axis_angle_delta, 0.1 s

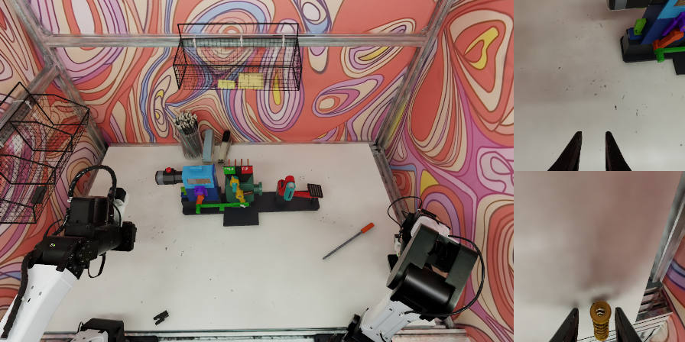R 160 -487 21, -27 -17 -95, -12 -97 21, 34. L 253 285 181, 61 -4 -79, -8 -100 -1, 22. Camera -129 -56 880, 64 0 -77, -1 -100 0

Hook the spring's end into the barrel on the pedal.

right position: 0.2 -0.2 -0.1; rotation: -0.23 -0.85 0.48 0.8; gripper: 3.3
left position: 0.0 0.0 0.0; rotation: 0.92 0.09 -0.39 0.1; gripper: 2.2
